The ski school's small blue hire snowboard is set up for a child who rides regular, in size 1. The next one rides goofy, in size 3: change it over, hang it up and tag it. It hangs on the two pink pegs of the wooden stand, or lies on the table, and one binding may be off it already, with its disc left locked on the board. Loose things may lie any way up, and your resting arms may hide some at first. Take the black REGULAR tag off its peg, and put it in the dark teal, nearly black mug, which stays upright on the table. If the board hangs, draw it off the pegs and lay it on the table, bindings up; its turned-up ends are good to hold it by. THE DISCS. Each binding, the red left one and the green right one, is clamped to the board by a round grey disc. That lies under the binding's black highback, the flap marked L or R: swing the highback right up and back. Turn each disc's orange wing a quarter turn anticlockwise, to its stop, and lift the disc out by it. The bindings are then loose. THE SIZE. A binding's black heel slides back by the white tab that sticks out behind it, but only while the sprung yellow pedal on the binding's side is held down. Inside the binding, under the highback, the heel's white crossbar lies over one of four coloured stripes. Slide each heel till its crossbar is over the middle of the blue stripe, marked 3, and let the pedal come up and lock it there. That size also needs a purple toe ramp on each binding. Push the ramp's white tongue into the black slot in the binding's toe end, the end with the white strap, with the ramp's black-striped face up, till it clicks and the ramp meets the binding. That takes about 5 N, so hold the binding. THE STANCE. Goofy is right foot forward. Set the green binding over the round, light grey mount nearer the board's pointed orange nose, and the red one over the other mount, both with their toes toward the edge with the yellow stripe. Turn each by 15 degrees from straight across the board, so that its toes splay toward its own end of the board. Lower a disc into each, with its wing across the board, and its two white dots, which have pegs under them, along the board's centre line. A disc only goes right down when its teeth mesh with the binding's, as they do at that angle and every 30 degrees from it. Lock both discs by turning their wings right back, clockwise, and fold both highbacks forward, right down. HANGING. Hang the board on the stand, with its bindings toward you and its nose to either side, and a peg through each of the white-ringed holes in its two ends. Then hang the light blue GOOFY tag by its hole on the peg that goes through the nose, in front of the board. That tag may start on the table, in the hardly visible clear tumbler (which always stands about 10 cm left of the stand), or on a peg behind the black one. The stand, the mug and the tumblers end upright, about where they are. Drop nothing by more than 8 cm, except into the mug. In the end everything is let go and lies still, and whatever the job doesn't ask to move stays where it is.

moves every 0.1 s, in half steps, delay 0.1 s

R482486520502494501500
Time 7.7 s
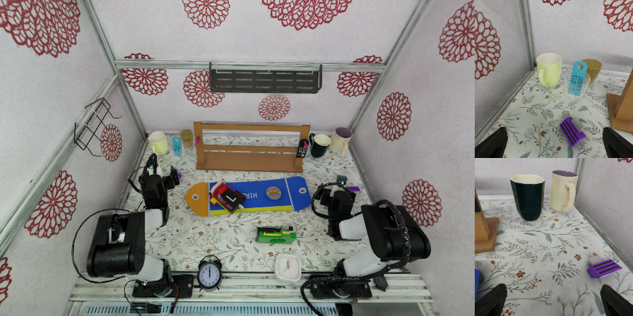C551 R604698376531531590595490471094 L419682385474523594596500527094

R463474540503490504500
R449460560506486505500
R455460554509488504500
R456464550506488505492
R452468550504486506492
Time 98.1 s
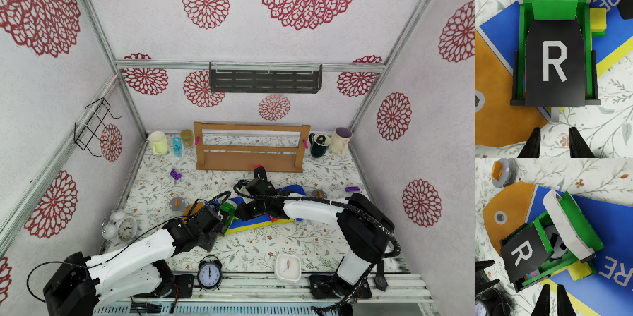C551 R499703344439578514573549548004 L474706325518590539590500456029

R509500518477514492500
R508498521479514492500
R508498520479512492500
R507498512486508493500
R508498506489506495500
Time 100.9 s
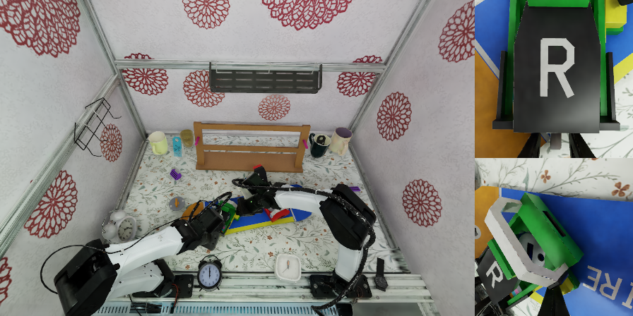C551 R499710350445583507580550532000 L475713327518591537591500458029

R507526490 L502504501
R504520491 L502504501
R504516491
R507518490 L502502501500502500471
R507518490 L500500500500502500471
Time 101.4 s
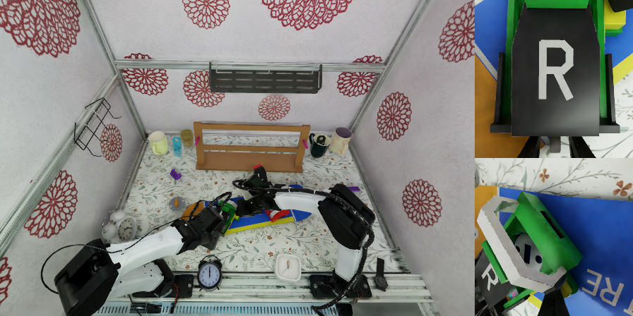C551 R499711350444583507580551532000 L475714328518591537590499457020

R507518490 L500500500500500500489
R510518489 L500500500500500500492
R509516491 L501500498498500499492
R511514492498500495500 L501500498498500499492
R511512492499500493500 L498500495
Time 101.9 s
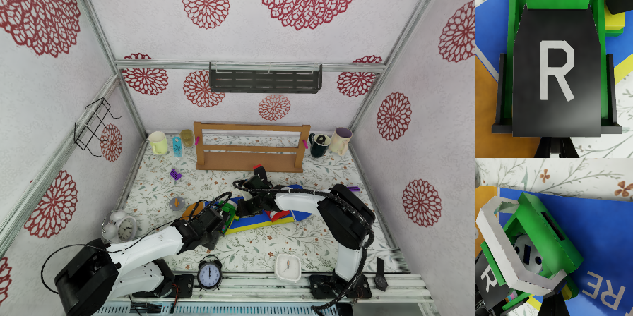C551 R499712350443582508579552533000 L475714328518591537590500456009

R510512494497502492500 L496500489
R510512494496502494500 L493498486
R510510494496500494500 L492498480
R510510494496500494500 L491498478
R509508495 L489498477
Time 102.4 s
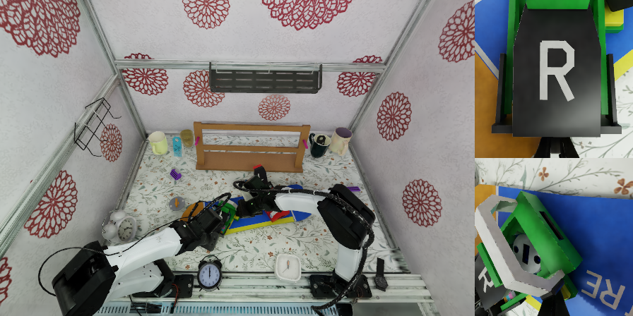C551 R499712349443582507579552533000 L474714327519591537590500456009

R506508496 L492498483
R505506498 L494498488
R503504499 L499498493
R503504499 L499498493
L499498493
L499498493
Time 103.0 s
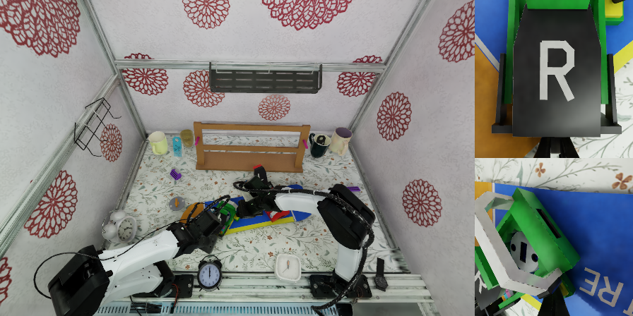C551 R500713349444583507580551532000 L473714325519591537589500455009

L498498495
L500498496
hold
hold
hold
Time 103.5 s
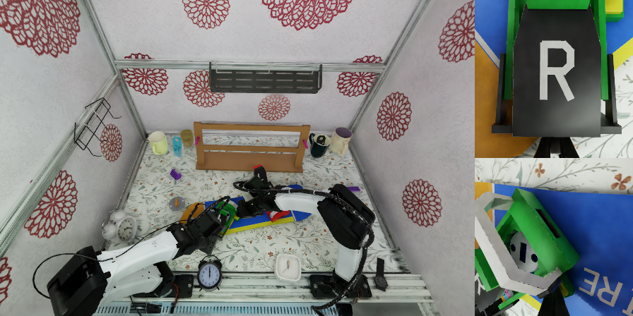C551 R500713349444583507580551532000 L473713324518591537590500456009

hold
R501482498
R501462498
R504438497502502514500
R502412496503504530500
R492402503507504545500 L499498497
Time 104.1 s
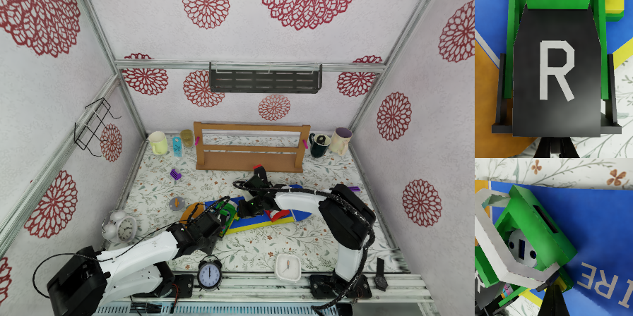C551 R502712348447585506582549531000 L474713324519591537590499457009

R467388518509506560500 L496500494
R440384547514506573500 L493500492
R423384563518506579500 L489502490503504504492
R418390580521504583500 L493502492504506506492
R417400591521504581500 L493502497504506506492
